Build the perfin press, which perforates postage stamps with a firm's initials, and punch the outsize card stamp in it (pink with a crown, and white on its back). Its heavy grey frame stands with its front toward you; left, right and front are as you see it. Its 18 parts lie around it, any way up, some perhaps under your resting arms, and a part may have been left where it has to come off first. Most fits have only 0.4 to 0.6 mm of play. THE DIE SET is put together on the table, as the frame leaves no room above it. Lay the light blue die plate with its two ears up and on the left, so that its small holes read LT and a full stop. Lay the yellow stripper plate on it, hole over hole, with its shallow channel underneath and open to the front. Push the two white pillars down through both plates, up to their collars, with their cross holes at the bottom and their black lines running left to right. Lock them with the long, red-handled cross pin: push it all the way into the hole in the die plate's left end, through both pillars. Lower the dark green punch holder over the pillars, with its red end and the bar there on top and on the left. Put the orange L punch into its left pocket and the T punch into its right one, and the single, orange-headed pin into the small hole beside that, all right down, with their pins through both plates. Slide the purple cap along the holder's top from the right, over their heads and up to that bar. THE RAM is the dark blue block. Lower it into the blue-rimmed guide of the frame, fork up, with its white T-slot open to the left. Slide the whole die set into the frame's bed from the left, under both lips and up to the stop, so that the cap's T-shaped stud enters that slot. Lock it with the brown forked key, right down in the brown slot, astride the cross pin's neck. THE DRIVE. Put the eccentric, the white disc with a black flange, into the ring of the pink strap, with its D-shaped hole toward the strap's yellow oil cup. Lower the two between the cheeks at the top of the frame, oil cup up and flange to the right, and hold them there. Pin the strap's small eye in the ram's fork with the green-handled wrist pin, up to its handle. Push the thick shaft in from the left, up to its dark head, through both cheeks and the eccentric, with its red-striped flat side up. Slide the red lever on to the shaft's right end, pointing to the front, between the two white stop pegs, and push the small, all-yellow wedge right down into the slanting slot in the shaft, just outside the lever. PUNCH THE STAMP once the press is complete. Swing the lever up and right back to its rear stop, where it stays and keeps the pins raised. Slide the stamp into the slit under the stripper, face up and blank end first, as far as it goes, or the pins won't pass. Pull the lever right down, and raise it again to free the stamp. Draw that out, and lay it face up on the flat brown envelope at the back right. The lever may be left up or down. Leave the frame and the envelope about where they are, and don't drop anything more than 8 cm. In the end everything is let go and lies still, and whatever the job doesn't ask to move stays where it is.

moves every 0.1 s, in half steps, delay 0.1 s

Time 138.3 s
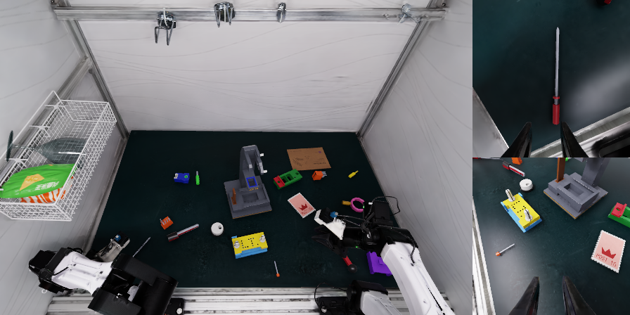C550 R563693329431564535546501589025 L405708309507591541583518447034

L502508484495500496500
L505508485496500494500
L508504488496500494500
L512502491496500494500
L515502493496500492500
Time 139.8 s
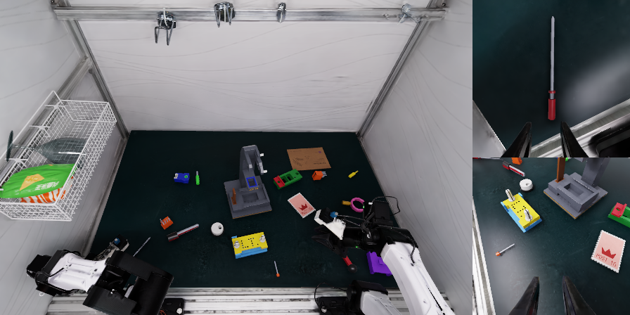C550 R563693329431564535546501589025 L405710307508592538583515446034

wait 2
L506514508500500500495
L509524516502500501495
L507524515501500503493
L499522515502500505495
L493520514502498505500
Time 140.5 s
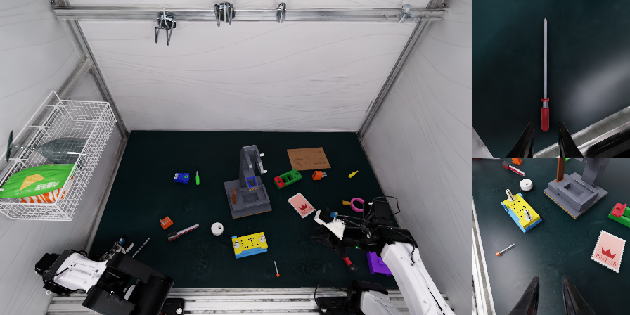C550 R563693329431564535546501589025 L408713308510592538583513446027

L495520515
L495516513
L493514513
L494516511
L495518509501500503500
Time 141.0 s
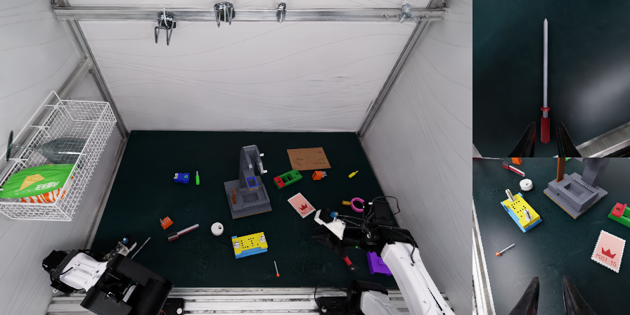C550 R563693329431564535546501589025 L408716310509592538583515446026

L497520509
L495516509
L493510508
L492504506
L492504504
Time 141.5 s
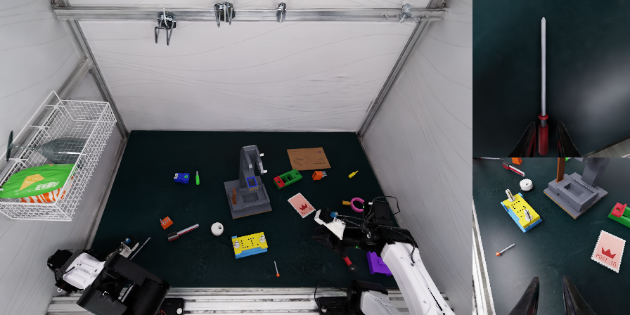C550 R563693329431564535546501589025 L409719311509592539583515446026

L494504504
L495504502
L497502503
hold
hold
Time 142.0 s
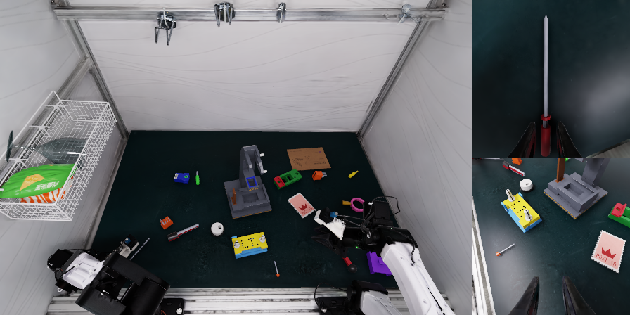C550 R563693329431564535546501589025 L408719311508592539583515446026

hold
hold
L501500498499502497475
L501500498499502497475
L500500500500502500491
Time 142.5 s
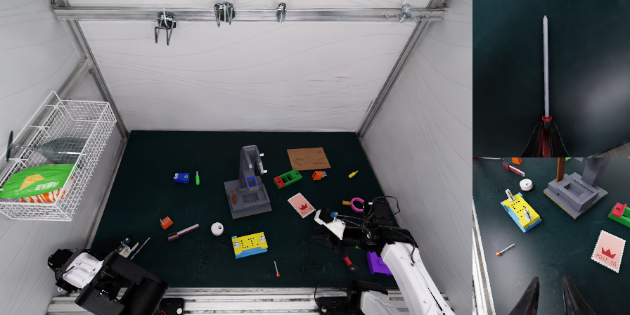C550 R563693329431564535546501589025 L408719311509592539583515446010

L498498499499500502492
L498498499499500502492
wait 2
L498476499
L498454499
L497456501
L499470502
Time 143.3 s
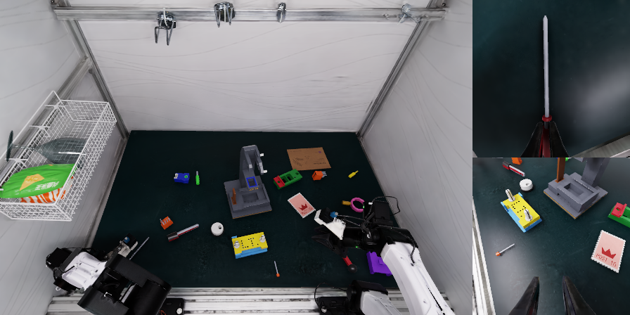C550 R563693329431564535546501589025 L408716311507592538583516446010

L509490499
L508496501
L504494501
L501494503
L499494504
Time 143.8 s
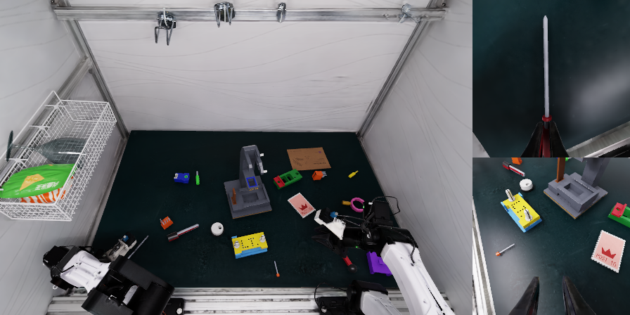C550 R563693329431564535546501589025 L408714311508592537583514446010

L498494506
L496494505
L499498504
hold
hold
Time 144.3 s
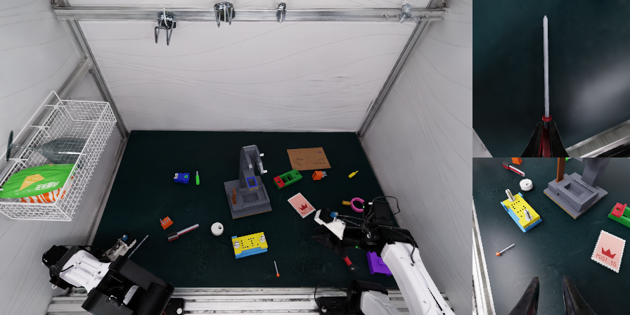C550 R563693329431564535546501589025 L408714311508592538583515446010

hold
R487494508499490496493 L527484507498508493492
R471488515498478493493 L553470512496518486492
R464482524499472491495 L567462513495520483492
R452492534503470492491 L571468508493522483492
R442506539509470493491 L575478505491524484492
R435510541513470494495 L571484504492524487492
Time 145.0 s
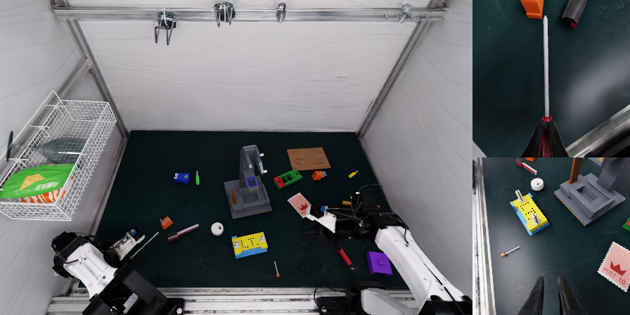C550 R555693331429567519529504596011 L418708315520592533573509432010

R429516539512472496495 L565486502493522489492
R427518534512476496495 L557488501493522491492
R421524525510474497500 L557488501493522491492
R441516524509484499500 L542492500494514494492
R446524521509486499496 L541494497494514494492
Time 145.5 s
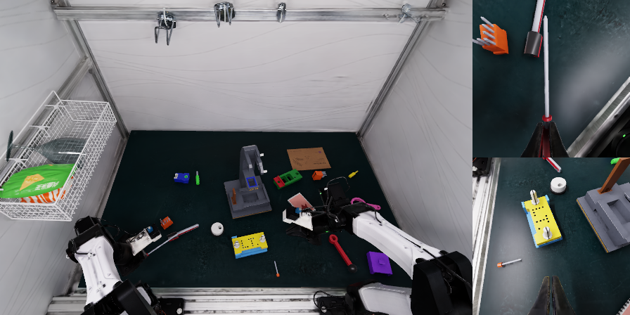C550 R541700333428570503508503600002 L430706316530592525558503418010

R445534512509486499500 L546496497494516494492
R435548503505482498500 L554496498492522493492
R452540504504488499500 L539496497493514495492
R473522510 L551500499493518495492
R489504513506502502500 L566504500491526495492
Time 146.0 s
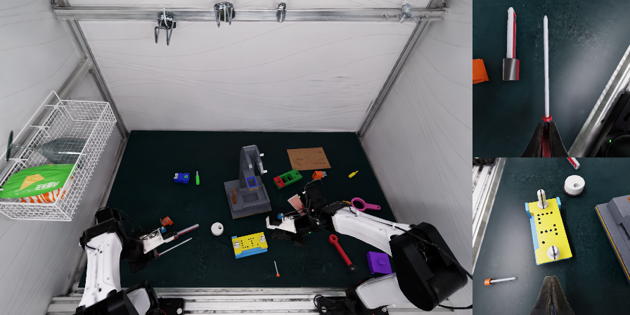C550 R532707332429571497498502600000 L438706316535592517546499411010

R495502507 L555504500493522495492
R497504503 L555512506492516497492
R497504501 L559518514494514498492
R498506499 L571522516494520498492
R498506499 L547518516496508499492
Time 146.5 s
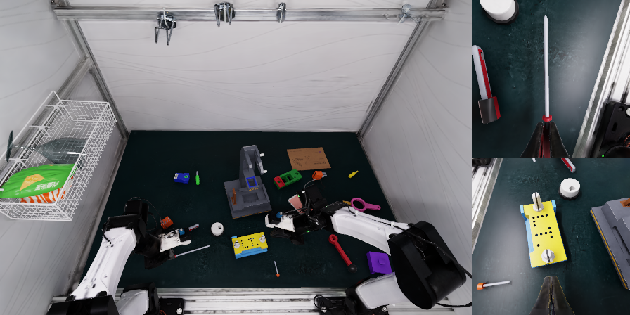C550 R531706334429570499499500600000 L452707315539592503525493403010

R499504497 L536520519
L534520518501496498492
L535524514
L530526511496498499492
L525524509
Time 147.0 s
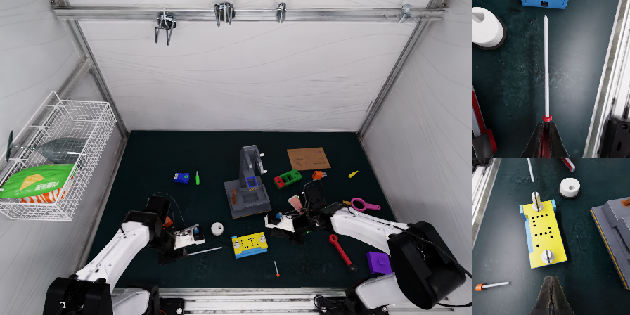C550 R531707334429570499499500600000 L461710318540592499519490402010

L519520507
L517518506
L516518503498498499492
L515520501
L515520501
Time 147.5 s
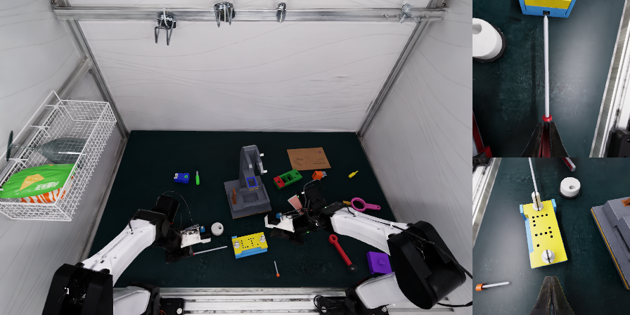C550 R531707334429570499499500600000 L465712319540591497519489402010

L510514501
L504512499
L501512498
L499512496
L498512495
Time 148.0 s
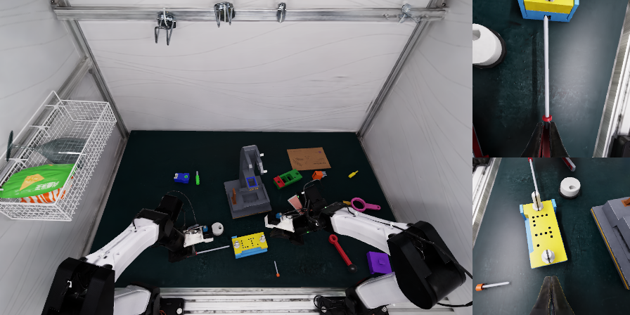C550 R531707334429570499499500600000 L466713320541591498519489402010

L498512495
L498510495
L499506497
hold
hold
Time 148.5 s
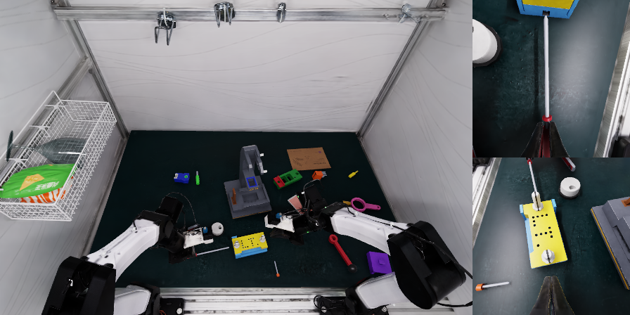C550 R531707334429570499499500600000 L466714319541591497520488403010

hold
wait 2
R497518503502500501500
R494534506504500501500
R493532508
R492526512506500502500
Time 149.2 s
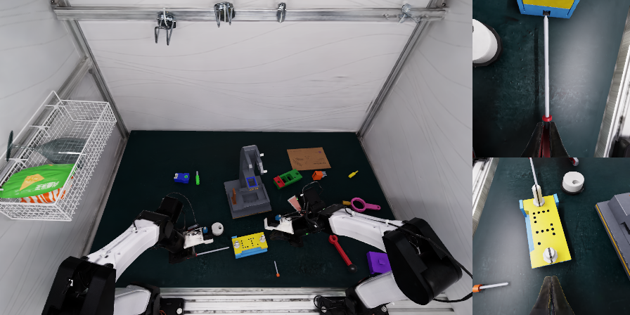C550 R531712332430571497498503600000 L466714319541591498520488403010

R490516516508500503500
R492520512506500502500
R493520508
R495514509
R492510510
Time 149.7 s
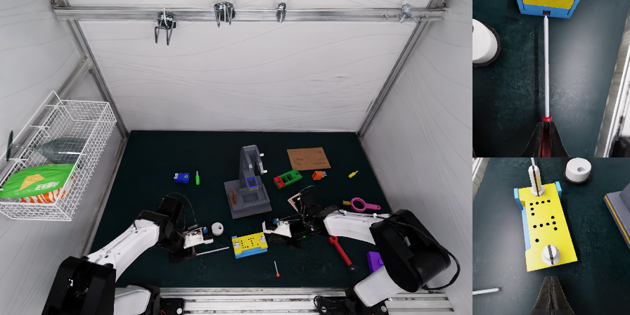C550 R530717333430571497497502600000 L466714319541591498520488403010

R490508509
R487510506
R490510505
R491506507
R495500509
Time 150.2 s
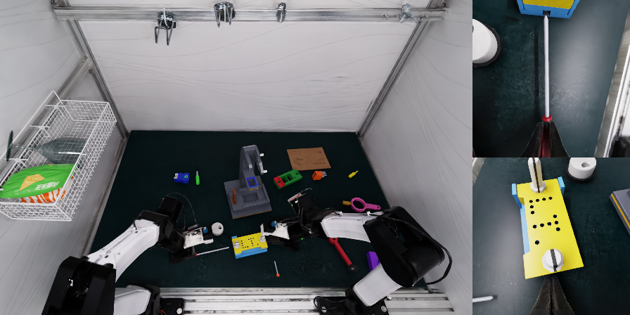C550 R529719332430571497497501600000 L466714319541591498520488403010

R497496509
R497496508
R497498508
R497498508
R498498506
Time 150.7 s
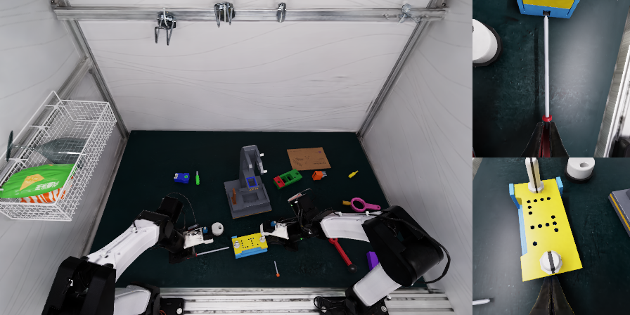C550 R529719333429571498498500600000 L466714319541591498520488403010

R499498504
hold
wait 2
L502508501
L502516501
L502522501
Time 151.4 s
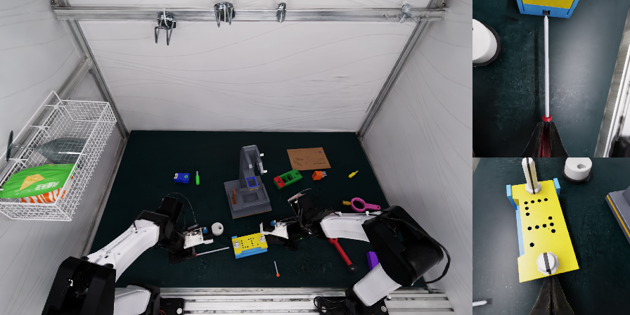C550 R528719333429571499498500600000 L466715319541591497520488403010

L503518503
L508516507500502500492
L512514508
L514514509
L514514509
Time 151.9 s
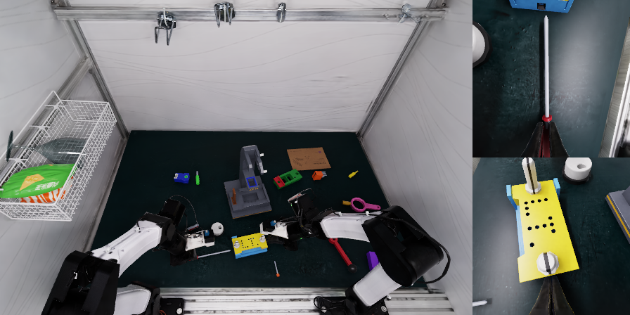C550 R528719333429571499498500600000 L467718318540591496518488402010

L509510510
L504508508
L502506507
L501504504
L501504504
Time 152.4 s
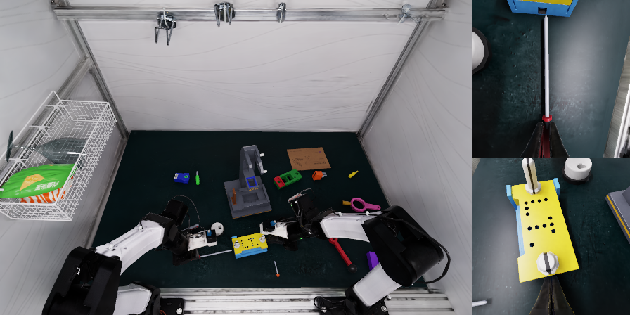C550 R528719333429571499498500600000 L468718319541591497518488402010

L499506502
L499504502
hold
hold
hold
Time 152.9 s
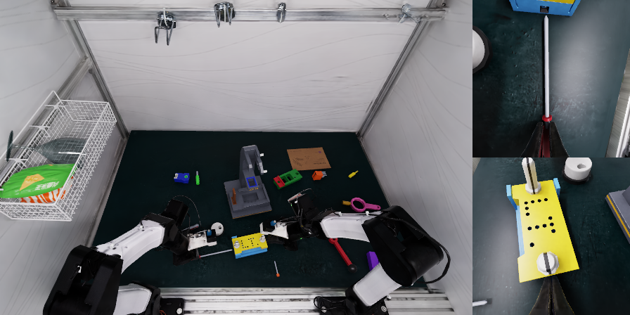C550 R528719333429571499498500600000 L468719319541591497519488403010

hold
L499502502501500498492
L499502504
L499502504
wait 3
L504502501501500496507
L509502503
L512502502
L514502503
L518502504
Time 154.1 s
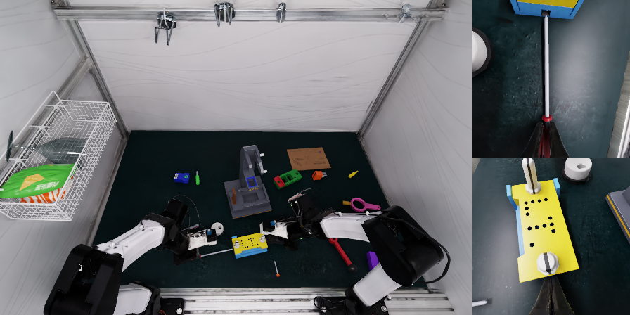C550 R528719333429571499498500600000 L469719319542591497519488403010

L518502504
L513502505
L508504503
L506504502
L506502502
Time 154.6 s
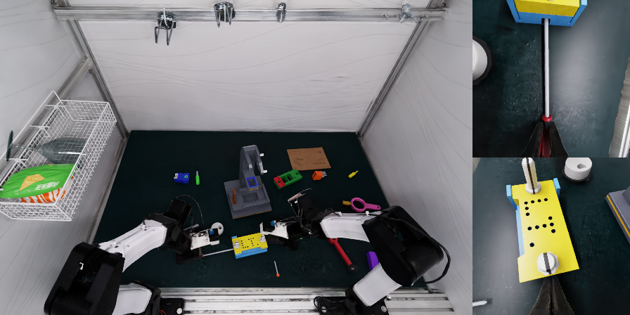C550 R528719333429571499498500600000 L471719320542591497519488403010

L506502502
L504504501
L504502501
L504502501
L504502501
L504502501
L504502501
L504502501
L504502501
L514502503
L525502507
L521502505
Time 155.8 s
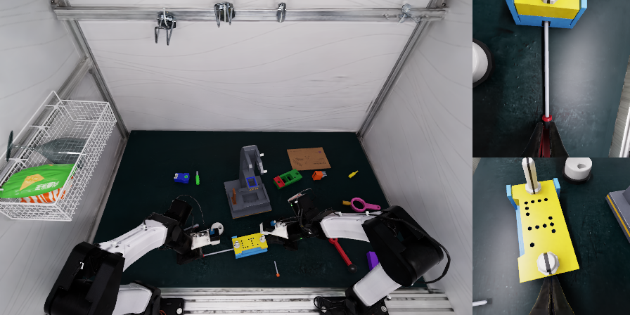C550 R528719333429571499498500600000 L472719320543590497519488402010

L521502507
L517502506
L521502507
L515502505
L515502505
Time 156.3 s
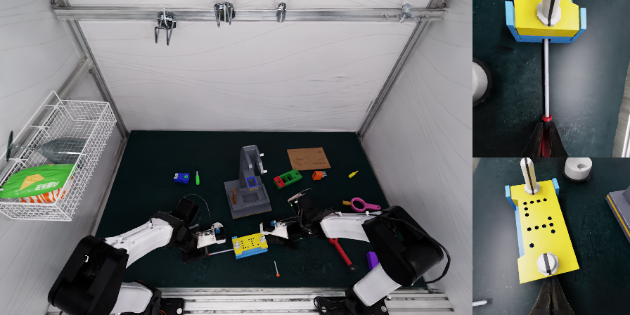C550 R528719333429571499498500600000 L477719321543590497518488402010

L515502505
L517502506
L515502505
L509502503
L505502504
